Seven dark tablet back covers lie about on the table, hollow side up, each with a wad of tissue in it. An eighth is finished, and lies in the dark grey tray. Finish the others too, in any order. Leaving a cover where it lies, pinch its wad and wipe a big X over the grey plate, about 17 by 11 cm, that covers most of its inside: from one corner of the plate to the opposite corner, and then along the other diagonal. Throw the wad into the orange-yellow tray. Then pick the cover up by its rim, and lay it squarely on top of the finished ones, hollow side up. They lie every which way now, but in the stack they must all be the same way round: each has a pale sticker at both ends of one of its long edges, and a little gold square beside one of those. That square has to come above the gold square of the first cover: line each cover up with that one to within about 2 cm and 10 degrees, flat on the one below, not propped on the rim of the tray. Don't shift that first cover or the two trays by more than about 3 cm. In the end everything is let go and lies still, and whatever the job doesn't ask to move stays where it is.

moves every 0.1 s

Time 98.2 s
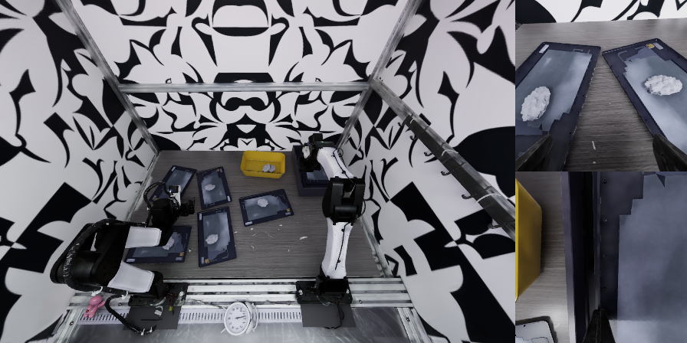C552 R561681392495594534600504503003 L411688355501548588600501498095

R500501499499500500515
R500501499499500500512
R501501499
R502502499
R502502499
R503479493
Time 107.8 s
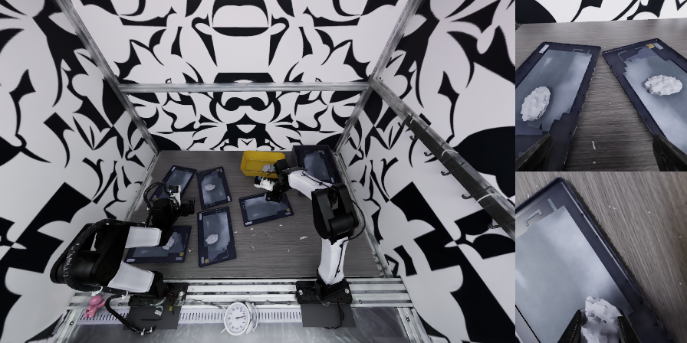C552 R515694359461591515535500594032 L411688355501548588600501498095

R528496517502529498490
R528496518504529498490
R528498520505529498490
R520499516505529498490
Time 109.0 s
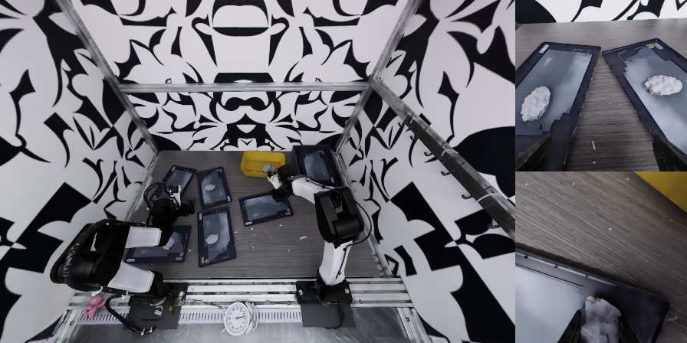C552 R525699363479592533584499554032 L411688355501548588600501498095

R484504493505502497490
R475504482505501498490
R466504473503500500490
R457504462
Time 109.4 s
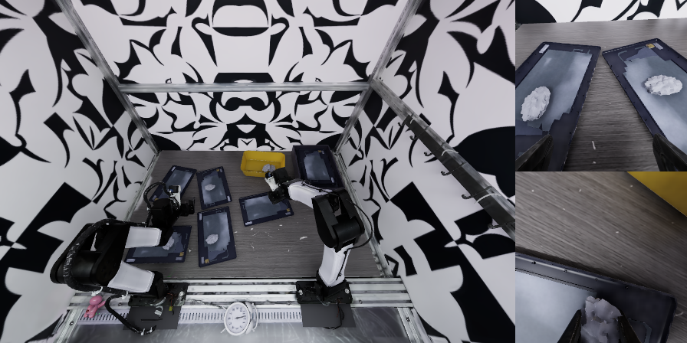C552 R520699361483590540585493551032 L411688355501548588600501498095

R456505455498497502490
R468505461497499501490
R473505461497500500490
R474505460497501499490
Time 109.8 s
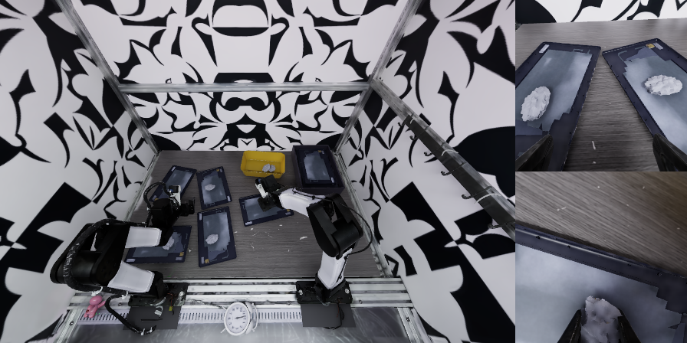C552 R509699353481590540585494553032 L411688355501548588600501498095

R476505461497500499490
R474505458497499499490
R475505458497500499490
R479504462497501499490
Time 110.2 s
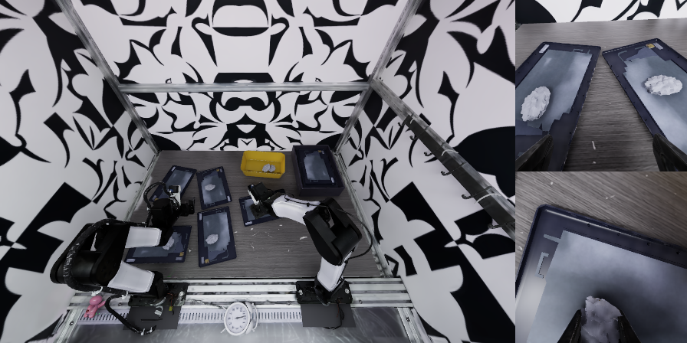C552 R500699344480590540584495554032 L411688355501548588600501498095

R477504461497500499490
R477504460497501499490
R486494467498501498490
R494485475498501498490
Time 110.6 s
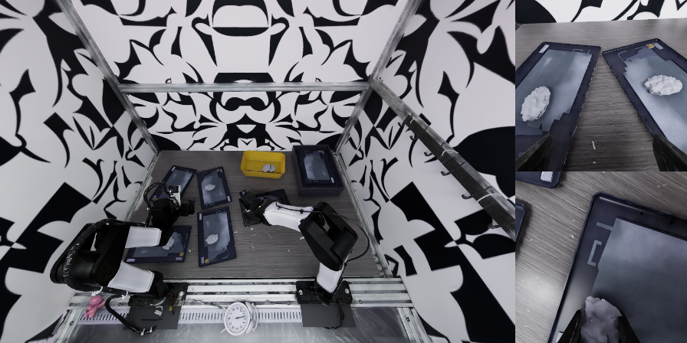C552 R492699335480590538584496554032 L411688355501548588600501498095

R499481499498501498490
R496478523
R488474540503501500490
R492484534503501500490
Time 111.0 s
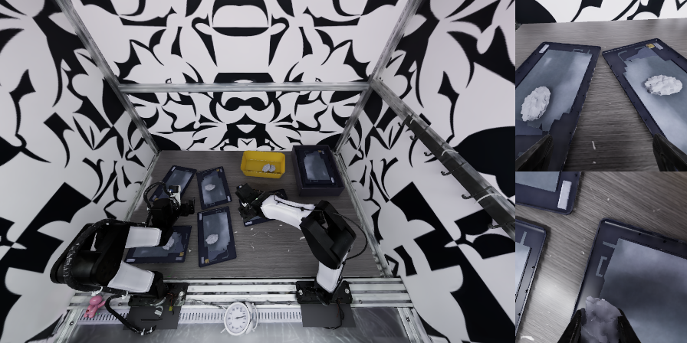C552 R488692341479590537585498553032 L411688355501548588600501498095

R496500530501500497490
R496508529500499496490
R491508540501498497490
R493503532502498498490
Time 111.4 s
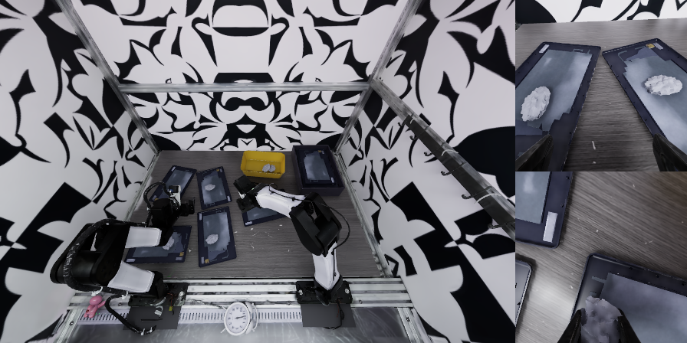C552 R486695350480591536585498553032 L411688355501548588600501498095

R498502518502498498490
R500503506502498498490
R500505503502499498490
R499508503502499498490
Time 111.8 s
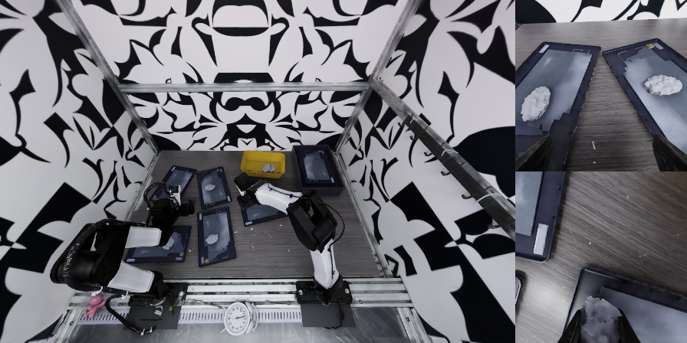C552 R486696353481592535585497553032 L411688355501548588600501498095

R499509503503499499490
R499510503503499499490
R502510506504499499490
R506511509503499499490
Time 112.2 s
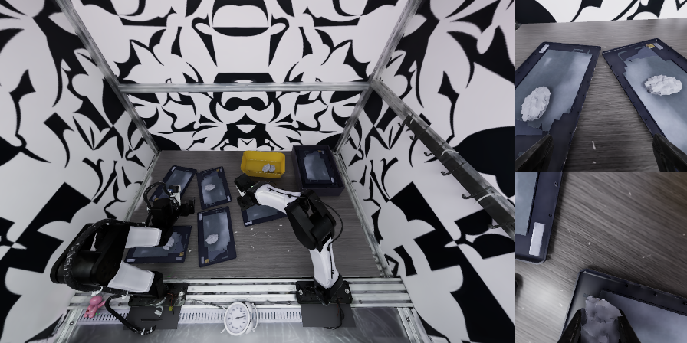C552 R486698353480591535584497553032 L411688355501548588600501498095

R515510506503499499490
R524507502503500499490
R534504496503500498490
R547504492502500496490
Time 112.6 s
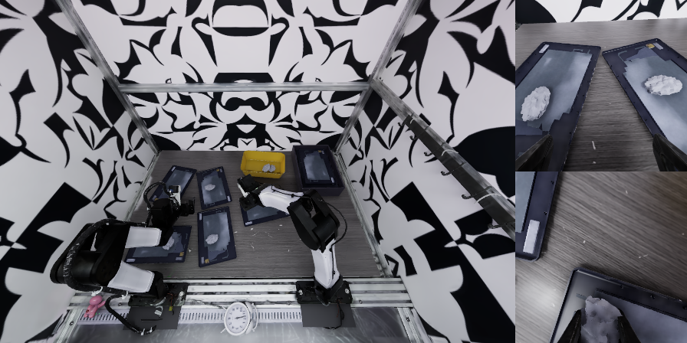C552 R489699353475590537584501555032 L411688355501548588600501498095

R559504488501501494490
R562505486500501493490
R550505487500500493490
R546504486500499494490
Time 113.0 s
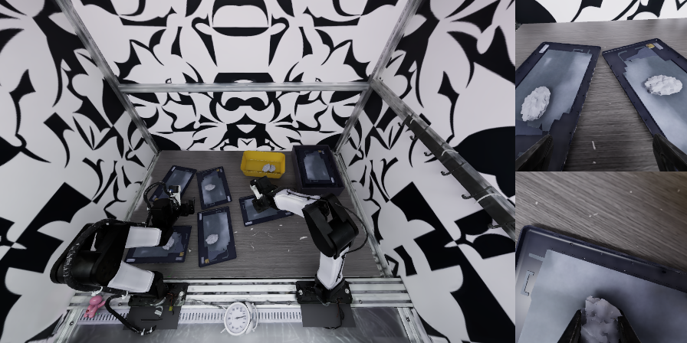C552 R503699351476590537585500553032 L411688355501548588600501498095

R547504485500499494490
R546504484500500494490
R549504484500500494490
R549503484500499494490
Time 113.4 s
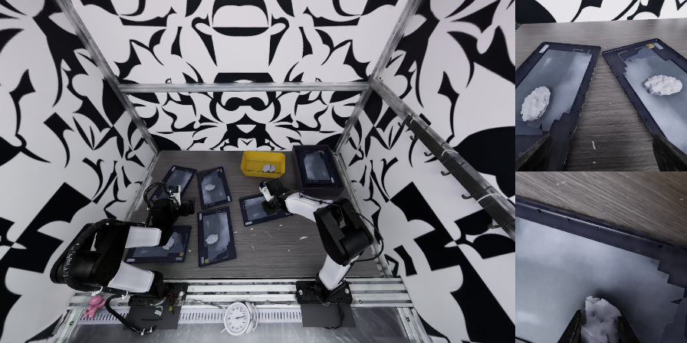C552 R515699348477590537585500553032 L411688355501548588600501498095

R543503485500499495490
R545503484500499495490
R542503484500498495490
R535503486500498495490
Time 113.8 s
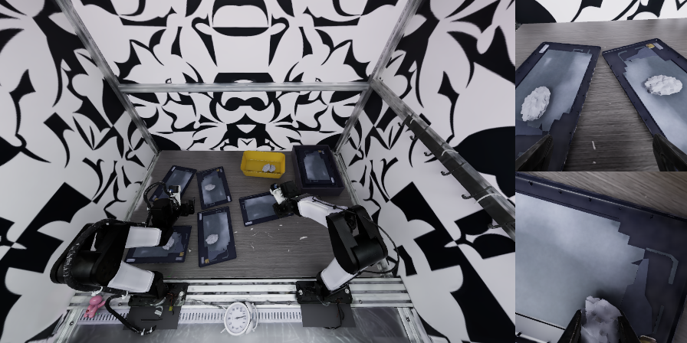C552 R527699345477590537585500552032 L411688355501548588600501498095

R522478489500498495490
R511454492500498495490
R506455494501498496490
R503464502504499497490
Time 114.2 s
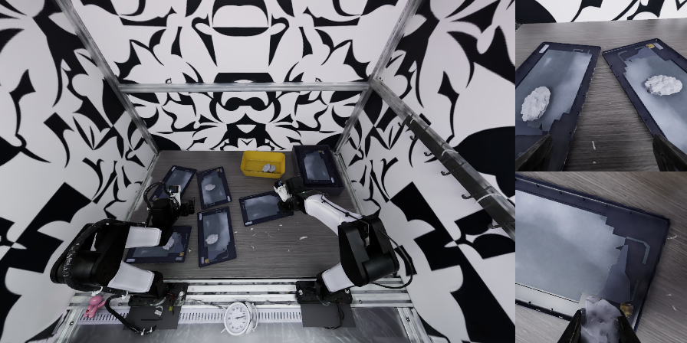C552 R530689344478590537585499553032 L411688355501548588600501498095

R505486498502499497490
R506499494499499496490
R505498497501499497490
R504497500502499497490
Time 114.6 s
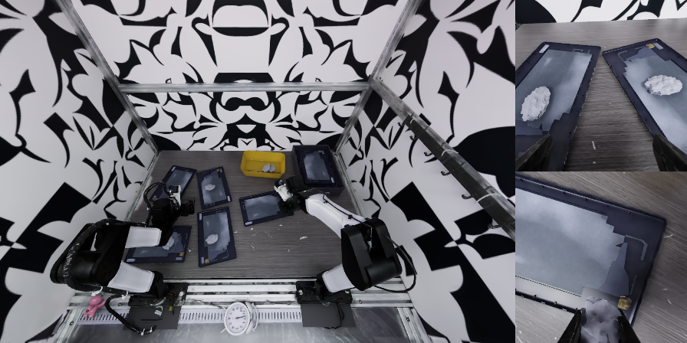C552 R531689343479591535584498554032 L411688355501548588600501498095

R503496501502500498490
R502496501
R501496501
R500497501
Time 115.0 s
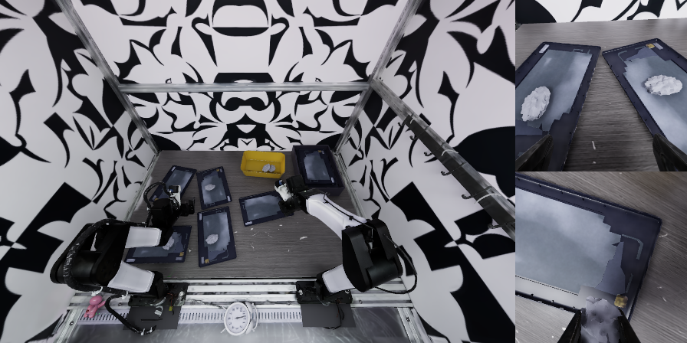C552 R532688343481591537584496554032 L411688355501548588600501498095

hold
hold
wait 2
R499479502
R498457505501500500490
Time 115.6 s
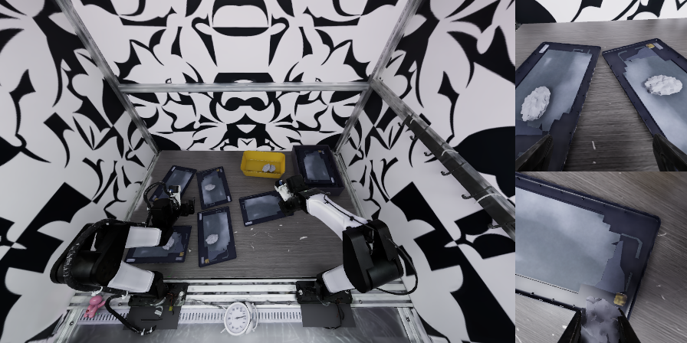C552 R532686343481591536584496554032 L411688355501548588600501498095

R491455519504501502490
R485463531506502503490
R484484533504503503490
R482499534502503502490
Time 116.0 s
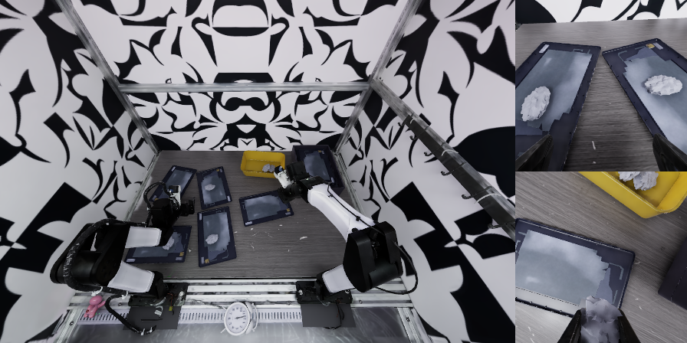C552 R529673352479587544585494552032 L411688355501548588600501498095

R479504538502504502490
R477500543505504503490
R475494549508504504490
R475492551509504505490
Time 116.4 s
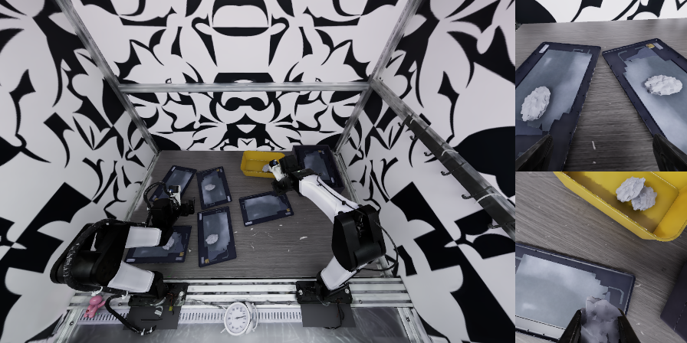C552 R523674363479586547586494550032 L411688355501548588600501498095

R475493551509505505490
R475495550509505505490
R475495550509504505490
R475495549509504505490
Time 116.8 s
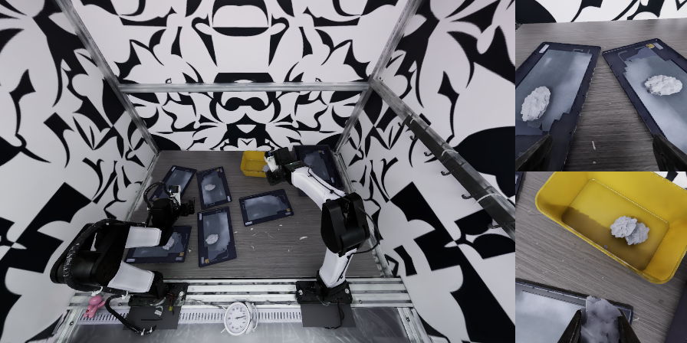C552 R517672376478582553588494547032 L411688355501548588600501498095

R475494550510504505490
R474494550510504505490
R474495550510504505490
R473495550509504505490
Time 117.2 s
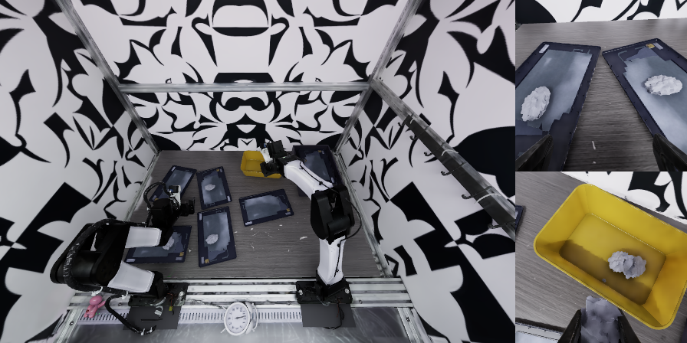C552 R510671390477577560590493544032 L411688355501548588600501498095

R474496550509505504490
R474496549509505504490
R475503547509504504490
R476512545508504504490
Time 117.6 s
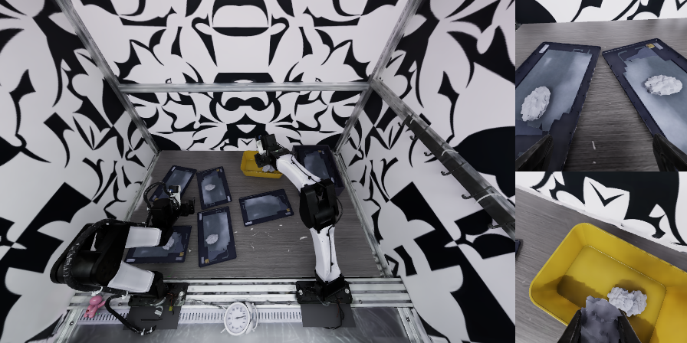C552 R504670404477571566591492540032 L411688355501548588600501498095

R479516541507504504490
R484514529506503503520
R489507517505502503520
R492499511505502503518
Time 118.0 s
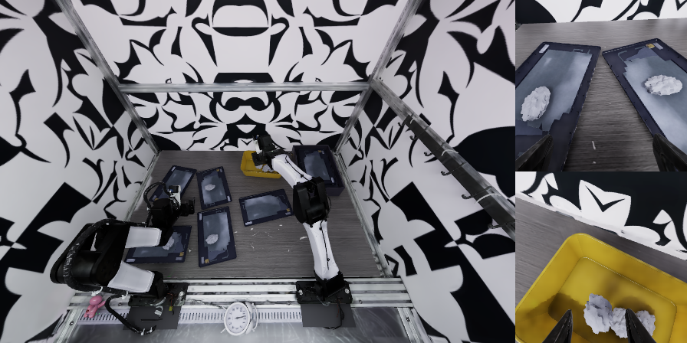C552 R501675410478570568592492538050 L411688355501548588600501498095

R492496510505501503500
R492497509504501503500
R492498508504501502500
R489502493499502500500
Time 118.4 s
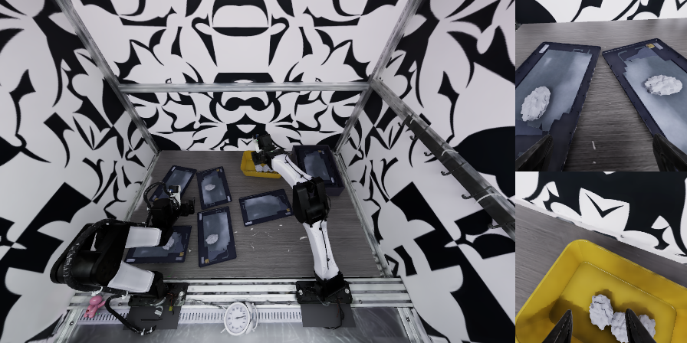C552 R500673411478568570592492537050 L411688355501548588600501498095

R488507477494503497500
R488511465490504494500
R491514454486504492500
R496512448484505491500
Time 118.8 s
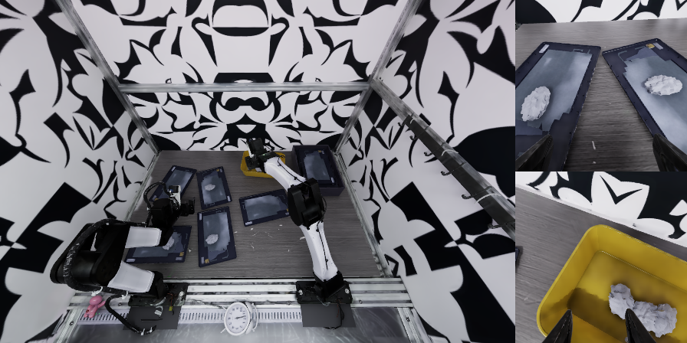C552 R493678403482574565593491537050 L411688355501548588600501498095

R501504448485506491500
R503497448486507492494
R504495447487507492494
R505498447486506491495
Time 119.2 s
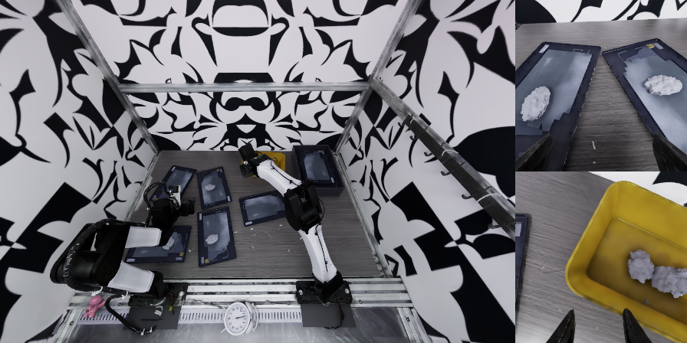C552 R489680390489582557593489534045 L411688355501548588600501498095

R505504446485506490491
R505508445484506490492
R506507447485507490495
R506507447485507490491
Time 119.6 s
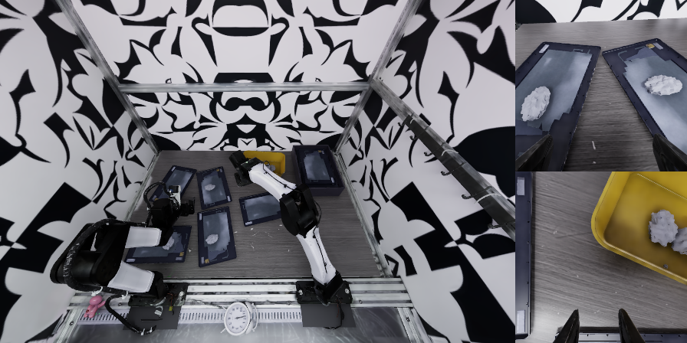C552 R486684378496588547593487533037 L411688355501548588600501498095

R506507446485507490492
R507506448485507490500
R506507448485506490492
R506508448484506490492
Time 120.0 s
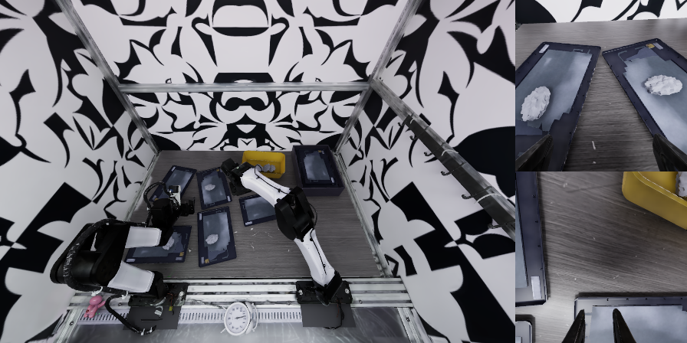C552 R483686364503593537594485531027 L411688355501548588600501498095

R507509451485506490495
R510509462487505491500
R511512465487505491500
R512514468487504491500
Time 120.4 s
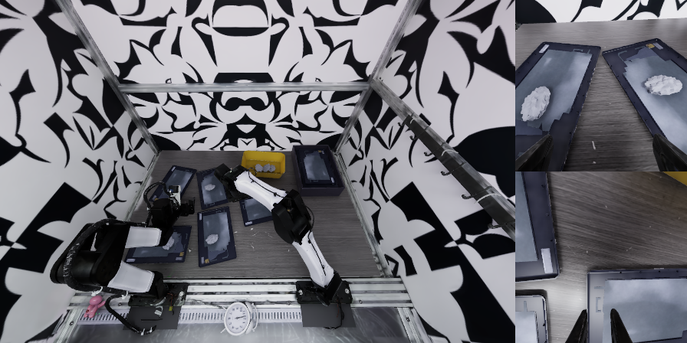C552 R481687354508595529595483528023 L411688355501548588600501498095

R511515469487504491500
R510515469487502491500
R509513472488502492500
R511511474489502492500
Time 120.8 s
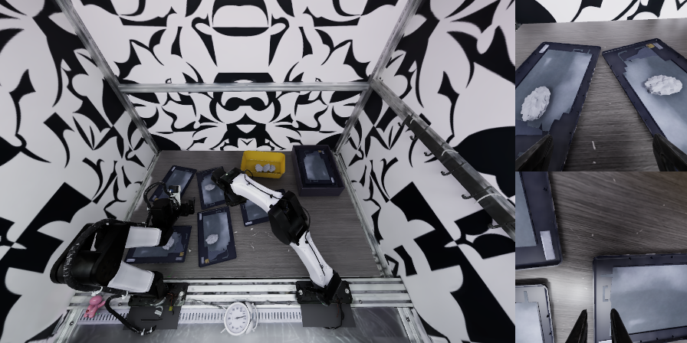C552 R479689349511596524595482527023 L411688355501548588600501498095

R511509476490502492500
R512509477490501492500
R511510477490501493500
R512510478490501493500
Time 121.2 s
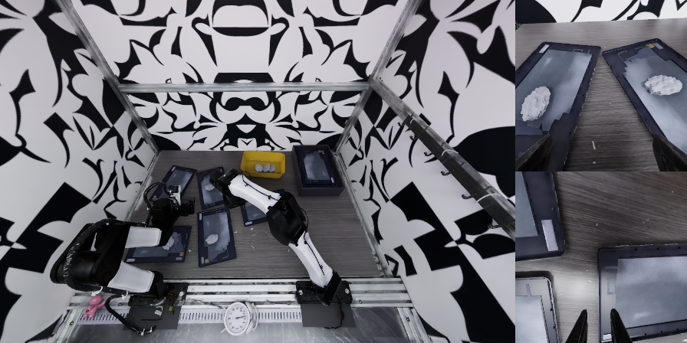C552 R479689346512597522595482526023 L411688355501548588600501498095

R513509481491501493500
R514509483492501492500
R514509485492500493500
R514508485492500493500
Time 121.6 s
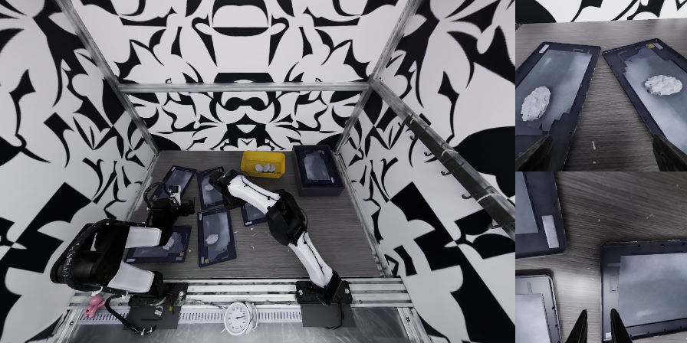C552 R478690345513597520595482525023 L411688355501548588600501498095

R514507486493500493500
R513506487493500493500
R510505490495500495500
R506502493497500497500
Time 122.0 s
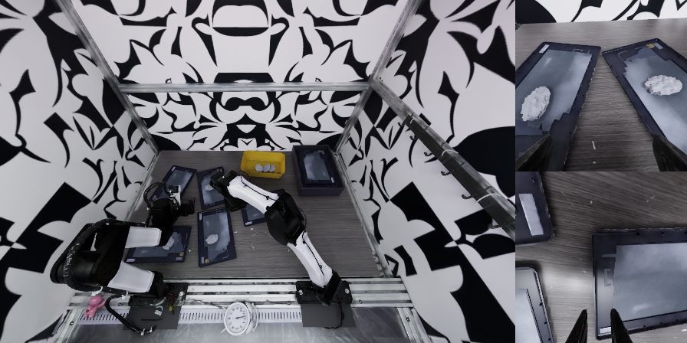C552 R481692342518597515594479526023 L411688355501548588600501498095

R503500496
R502499498
hold
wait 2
R501507499
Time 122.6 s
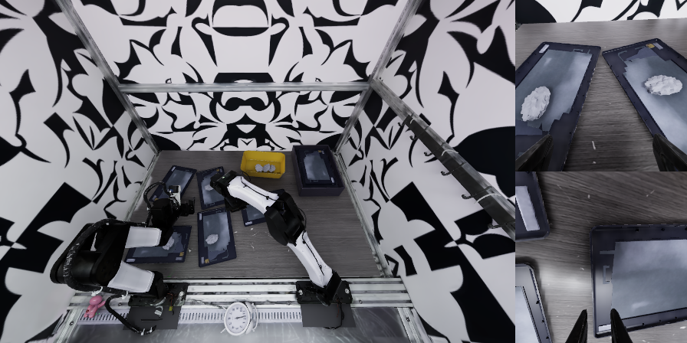C552 R482692341519597514594478527023 L411688355501548588600501498095

R500513498
R499515499
R495511502
R494508504502500503500
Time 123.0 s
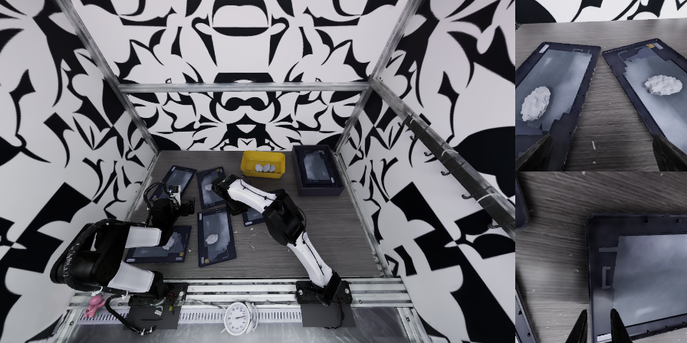C552 R483697339521597512593476527023 L411688355501548588600501498095

R494507504502500503500
R495508504502500502500
R496510503
R497511502
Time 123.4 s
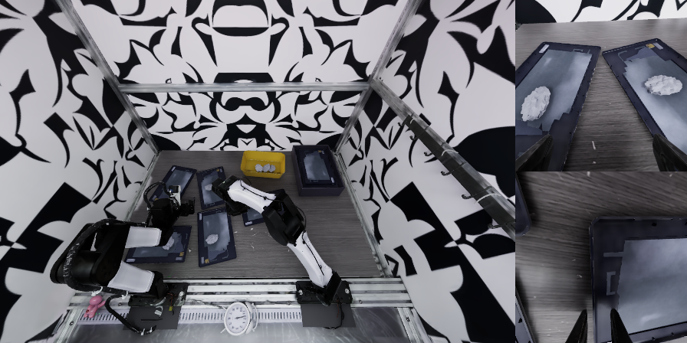C552 R482699340520597513594477527023 L411688355501548588600501498095

R497509502
R497506502
R497505503
R497505502
R498505502
R498505502
R498505502
R498505502
R498504502
R498504502
R498504502
R498504502
R498504502
R498504502
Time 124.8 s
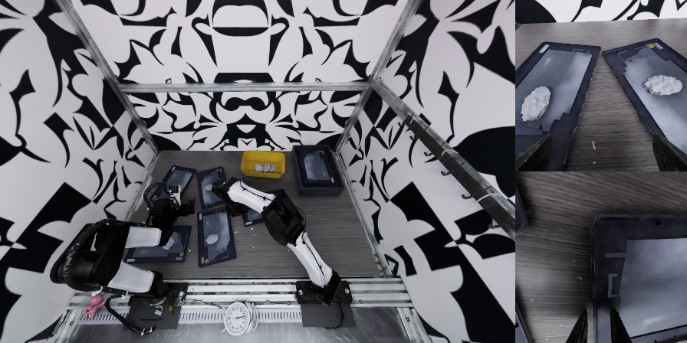C552 R482700339520597513594477527022 L411688355501548588600501498095

R498504502501500501478
R498504502501500501478
R500503502500500501492
R501504501
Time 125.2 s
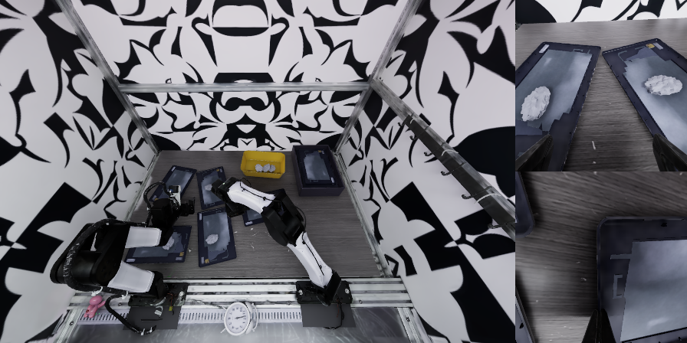C552 R482700340519597514594478527003 L411688355501548588600501498095

R501504501
R501503501
R501479501
R501455501
R504432500500498500498
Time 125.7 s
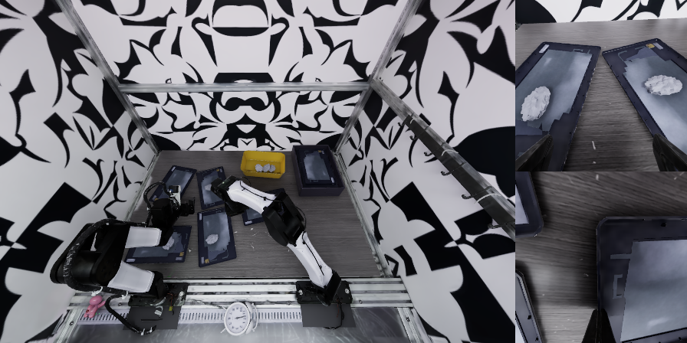C552 R480695340517598514594480527003 L411688355501548588600501498095

R509415498501497499498
R515436493499497497498
R519458490498498495498
R519476490497498495498
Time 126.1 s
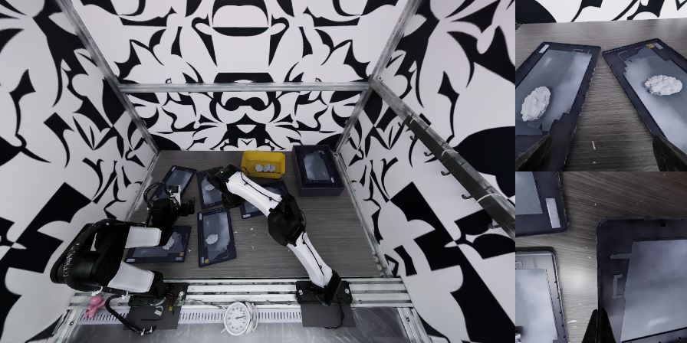C552 R480682341516598515594480527003 L411688355501548588600501498095

R515478493499498497498
R511478496
R509478497
R508479498
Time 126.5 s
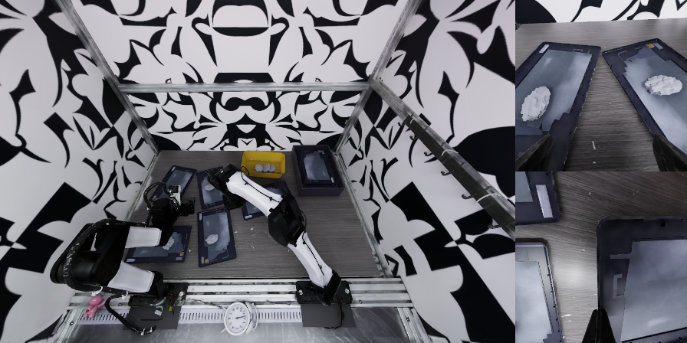C552 R482681339518597513593479529003 L411688355501548588600501498095

R506481500
R504486502
R501493503
R500499504
